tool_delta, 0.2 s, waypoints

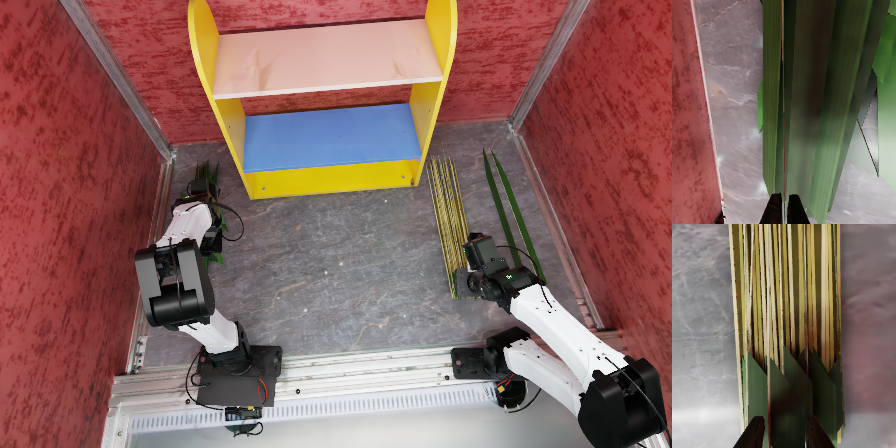R 309 917 337, 2 92 39, 100 -2 -1, 21. L -391 903 414, -46 89 -3, 88 46 13, 2. Camera 968, -2 88 48, 100 2 0

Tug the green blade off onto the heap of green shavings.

R494498507502493499518 L499506509500496502528
